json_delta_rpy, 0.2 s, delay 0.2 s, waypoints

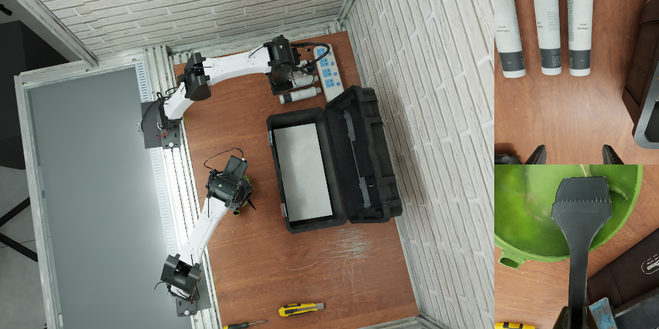R 251 -16 135, 32 -13 -94, 71 68 15, 11. L 410 345 169, 5 1 -100, 13 -99 0, 46. Camera 260 -65 1332, 1 13 -99, 99 -12 -1

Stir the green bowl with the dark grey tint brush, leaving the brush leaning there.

{"right": {"position": {"x": -20.2, "y": -1.7, "z": -5.3}, "rotation": {"roll": -0.4, "pitch": 0.7, "yaw": -0.2}, "grip": 0.00}, "left": {"position": {"x": -0.6, "y": -0.1, "z": -0.6}, "rotation": {"roll": -0.1, "pitch": 0.0, "yaw": 0.0}}}
